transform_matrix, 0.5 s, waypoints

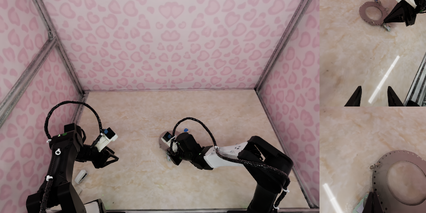R 299 19 38, 46 56 -68, 78 -62 1, 1. L 221 261 148, 22 -63 -74, -76 -59 27, 39. Camera -123 56 879, 64 1 -77, -1 -100 -1
right matrix: 0.419 0.781 0.463 0.299 0.540 -0.624 0.564 0.019 0.730 0.014 -0.684 0.038; gripper: 0.001
left matrix: 0.611 -0.759 0.224 0.221 -0.502 -0.590 -0.632 0.261 0.612 0.274 -0.742 0.148; gripper: 0.039

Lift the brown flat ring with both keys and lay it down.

right matrix: 0.438 0.770 0.464 0.297 0.530 -0.638 0.559 0.017 0.727 0.001 -0.687 0.033; gripper: 0.000
left matrix: 0.611 -0.759 0.223 0.221 -0.502 -0.590 -0.632 0.261 0.612 0.274 -0.742 0.148; gripper: 0.040
